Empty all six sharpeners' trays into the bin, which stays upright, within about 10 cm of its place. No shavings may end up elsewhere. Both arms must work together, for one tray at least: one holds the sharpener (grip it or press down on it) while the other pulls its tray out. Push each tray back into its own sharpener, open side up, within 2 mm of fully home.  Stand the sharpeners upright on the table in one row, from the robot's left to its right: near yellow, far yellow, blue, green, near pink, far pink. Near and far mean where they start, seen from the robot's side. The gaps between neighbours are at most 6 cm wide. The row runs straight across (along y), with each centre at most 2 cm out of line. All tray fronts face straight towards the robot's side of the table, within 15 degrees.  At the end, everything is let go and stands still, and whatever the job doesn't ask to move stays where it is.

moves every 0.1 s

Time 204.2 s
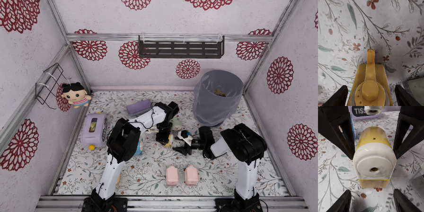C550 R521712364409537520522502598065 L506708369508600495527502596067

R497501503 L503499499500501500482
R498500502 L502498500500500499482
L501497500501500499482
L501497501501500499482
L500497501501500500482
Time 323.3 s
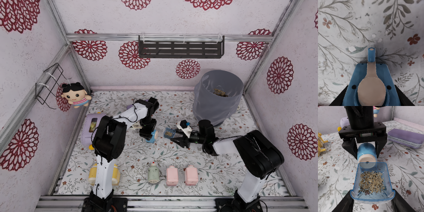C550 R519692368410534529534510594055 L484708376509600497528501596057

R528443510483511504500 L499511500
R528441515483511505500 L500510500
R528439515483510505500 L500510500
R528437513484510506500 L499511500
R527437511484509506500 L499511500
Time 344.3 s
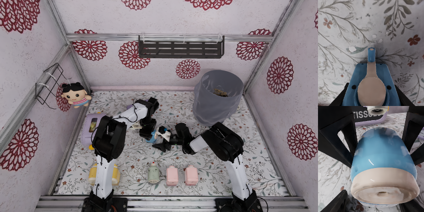C550 R493714370409538517520503598076 L484708376509600497528501596057

R505499508502504500500 L500511500
R506496505502503500500 L500510500
R508493503 L500510500
R509491502 L500511500
R510489502 L500510500
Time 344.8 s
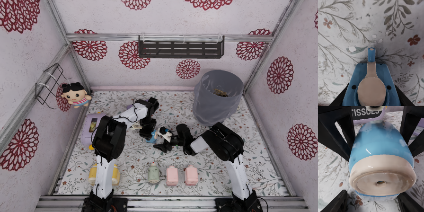C550 R495715370410538520522503597076 L484708376509600497528501596057

R511488501 L500510500
R509488501 L500510500
R505488501 L500511500
R502488501 L500510500
R501488501 L500510500
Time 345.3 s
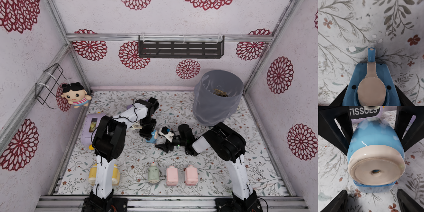C550 R497715370410539521524503597076 L484708376509600497528501596057

R501488501 L500511500
R501488501 L500510500
R500491500 L500510500
R499496499 L500510500
L500511500
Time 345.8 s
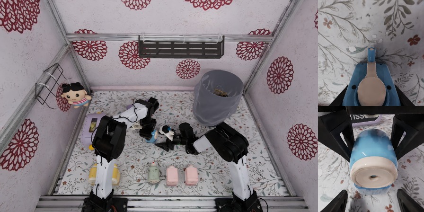C550 R498711371410538521523502597076 L484708376509600497528501596057

L500511500
L500510500
L500510500
L500510500
L500510500
R503503499 L500510500
R506506499 L500510500
R506506499 L500510500
R504503501 L500510500
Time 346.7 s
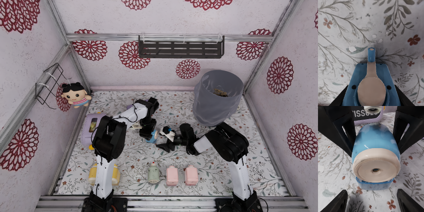C550 R499713370410539520523503597076 L484708376509600497528501596057

R502501502501500501495 L500511500
R501500502501500501495 L500510500
R501501502501500501492 L500510500
R501501502501501501492 L500510500
R500501501501501501492 L500510500
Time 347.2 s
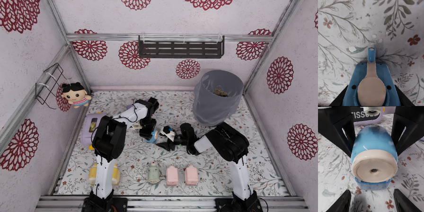C550 R499712370410537520523502597064 L484708376509600497528501596057

R500503500500501500492 L500510500
R500504500500500500492 L500510500
R500505500499500499492 L500510500
R501505500499501499492 L500511500
R501503500499501499492 L500510500
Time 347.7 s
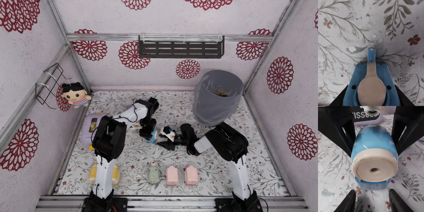C550 R499712370409537521523501597050 L484708376509600497528501596057

R500501500499500499492 L500510500
R500502500500500499492 L500510500
R500502500500500499492 L500511500
R500501500499500500492 L500511500
R500501500499500500492 L500510500
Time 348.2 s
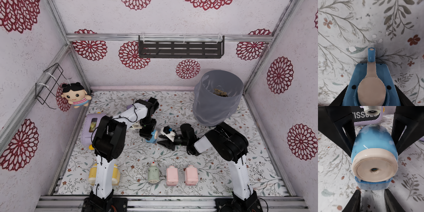C550 R499712370409537521523501597035 L484708376509600497528501596057

R500501500499500500492 L500511500
R500501500500500500492 L500511500
R500501501500500500492 L500510500
R500500501500500500492 L500510500
R500499501500500500494 L500510500
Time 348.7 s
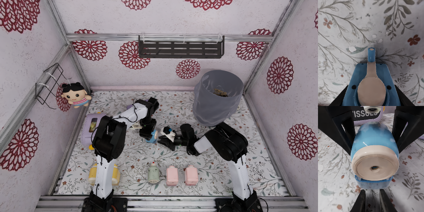C550 R499713370410538520523502597021 L484708376509600497528501596057

L500510500
R500498501 L500510500
R500498501 L500510500
R500498501 L500510500
R496498502 L500510500
R493498503 L500510500
R490498504 L500510500
R488500503 L500510500
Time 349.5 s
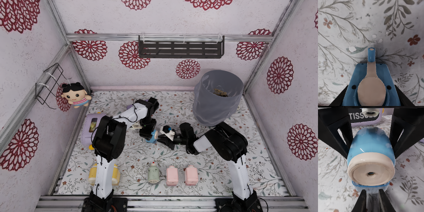C550 R498712372409537521523501597020 L484708376509600497528501596057

R492503501 L500511500
R494503499 L500510500
R496503498 L500510500
R495502498 L500510500
R495502498 L500510500
R498502497 L500511500
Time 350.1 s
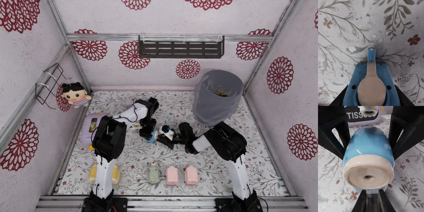C550 R497713372410537521523501597020 L484708376509600497528501596057

R501501496 L500511500
R504500496 L500510500
R507499495500500500540 L500510500
R509498494500500500540 L500510500
R508496495500500500534 L500511500
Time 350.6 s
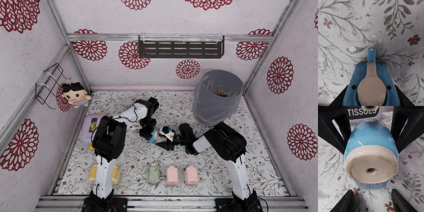C550 R498714371410539521523503597062 L484708376509600497528501596057

R505492498501500501513 L500511500
R502490499502500501507 L500510500
R502490498 L500510500
R502490498 L500510500
R503490499 L500510500
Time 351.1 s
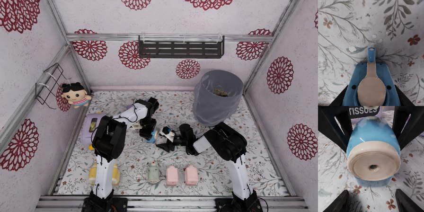C550 R499714370410539521523503597071 L484708376509600497528501596057

R502490500 L500510500
R501492500 L500510500
R501496500 L500511500
L500510500
L500510500
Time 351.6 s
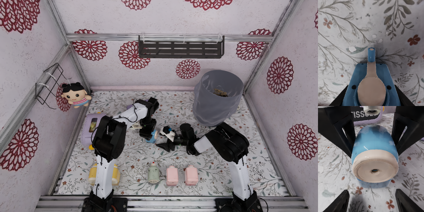C550 R499712370410538521523502597071 L484708376509600497528501596057

L500511500
L500510500
L500510500
L500510500
L500510500
L500510500
R508497497500499500500 L500500498498501500490
R517494494 L499489496497501499490
R525485492 L501480497497502497490
R526477491 L501471499497503495490
R520476492 L499469498498507493490
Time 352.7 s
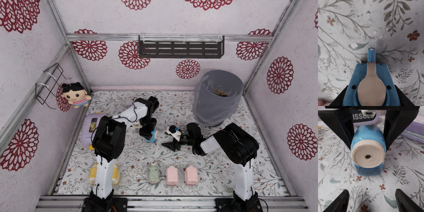C550 R508707369410537524526500597071 L485706375511599495531502595057

R515480492499497501500 L496472495499511492490
R507493492497497500500 L486478486498516494490
R503503492496497499500 L480478479499520495490
R500507493496497498500 L474479470500524495490
R500506494497498499500 L472478465501526495490
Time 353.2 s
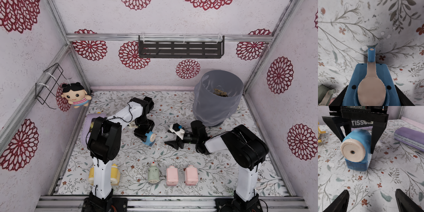C550 R510702369410536523525499597071 L480704368514598488551504586057

R500505495497498499500 L471479464501527495490
R499504495497498499500 L472481465501528496490
R499503496 L475483464501528496490
R499502498 L477485462501528496490
L480485460501527497490
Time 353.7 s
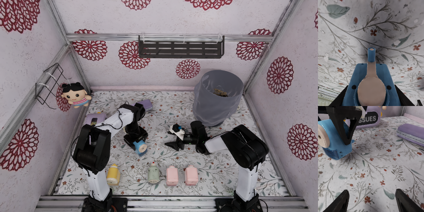C550 R511703367410538521523502597071 L471702354512598481576503565057

L483485459501527497490
R499499501 L487486459501527498490
R499498501 L490487457501527499490
R499498501 L493488455502527500490
R499498501 L496488454502527500490
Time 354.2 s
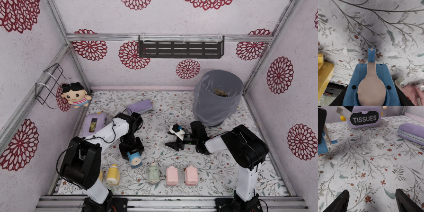C550 R511704367410538520523502597071 L469701337508597478593501536057

R499498502 L497489457503526501490
R499498502 L497491463503523501490
R499499501 L496492474502516501490
L496496480503513501490
L497498483505511502490
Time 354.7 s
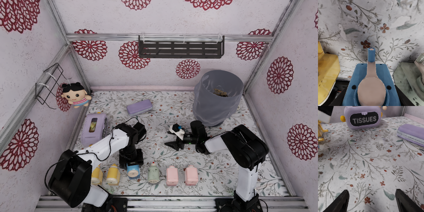C550 R510703368410538520523502597071 L469701323502598479599500511057

L497498486505510501490
L499499492507508500490
L499500498508506500490
L500502498509505500490
L500500501508504500490
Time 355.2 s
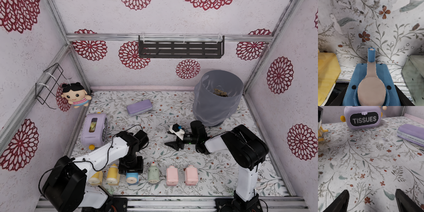C550 R510703368410538520523502597071 L469703318499598483600501500057

L499499502507503499490
L499500503507502499490
L499501501507502500490
L500499502506501500490
L500496504505500499490
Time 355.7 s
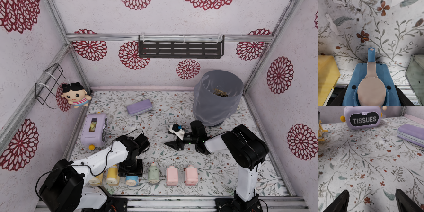C550 R510703368410538521523502597071 L469706317498599486600502496057

L500494505504499499490
L499494504504499499490
L499494504504499500490
L499494504504499500490
L499494503503499500490
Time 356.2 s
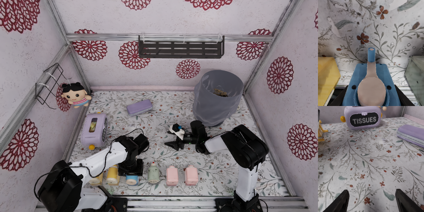C550 R510703368410537521523502597071 L469705318498599489600501496057

L500496502
L500497501
L500497501
L500498501
L501498501
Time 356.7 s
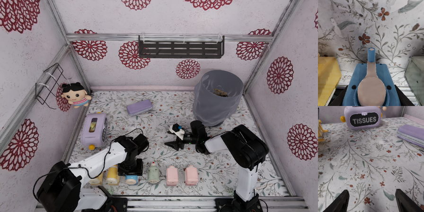C550 R510703368410537521523502597071 L469705318498599490600502497057

L501498501
L501498501
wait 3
L501503501
L501505501
L501507501
L501510501
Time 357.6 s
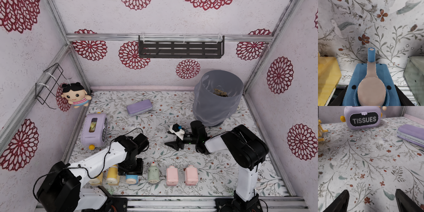C550 R510703368410538521523502597071 L469704318499600491600501497057

L501511501
L500513499
L498513497
L497513496
L498512497498500501519
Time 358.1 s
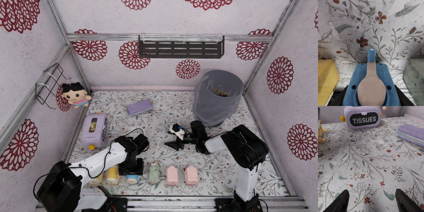C550 R510703368410538521523502597071 L469706319499600491600500497059

L498510497498500501519
L498510497498500501513
L498509497
L498509497
L498508497
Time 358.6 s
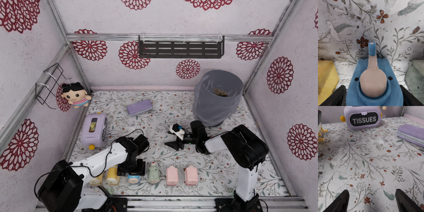C550 R510703368410538521523502597071 L469707318498600490600501497075

L498496496
L497483495498500501500
L497473496
L499465498
L500462500
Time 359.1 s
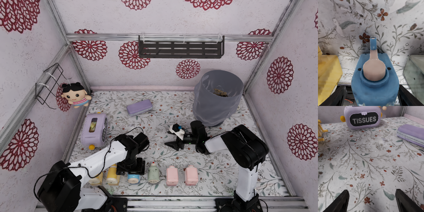C550 R510703368410538521523502597071 L469702318498599490600502497075

L498463498500501500500
L497463501501501501500
L496462505502501501500
L495458515506501501500
L494456524508501501500
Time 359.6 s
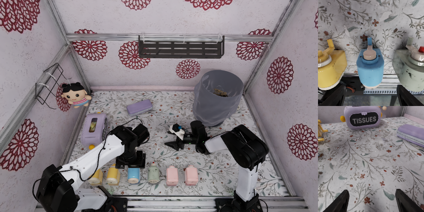C550 R510703368410538521523502597071 L470688322500600494600500498075

L494460526508501501500
L495467524507501502500
L495480514504502502500
L494489506502502503500
L494494501
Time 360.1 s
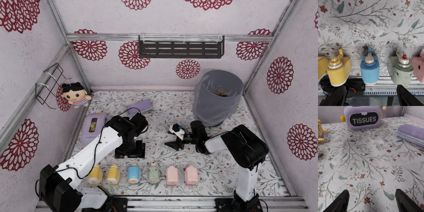C550 R510703368410538521523502597071 L470679330500600502600500498075

L495494501
L497494502
L497494502
L498495502
L498497501
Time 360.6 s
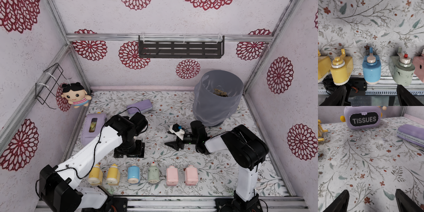C550 R510703368410538521523502597071 L470678330498600502600502497075

hold
hold
hold
hold
hold
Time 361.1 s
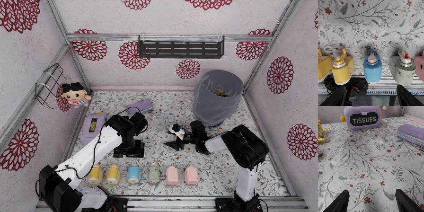C550 R510703368410538521523502597071 L469678330498600502600502497075

hold
hold
hold
hold
hold
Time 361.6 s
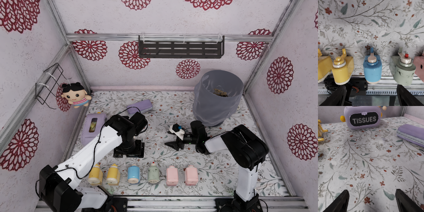C550 R510703368410538521523502597071 L469678330498600502600502497075

hold
hold
hold
hold
hold
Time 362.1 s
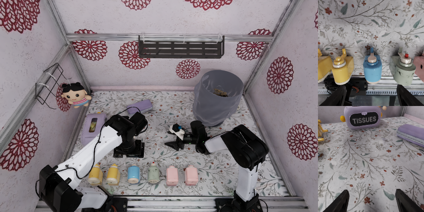C550 R510703368410538521523502597071 L469678330498600502600502497075

done
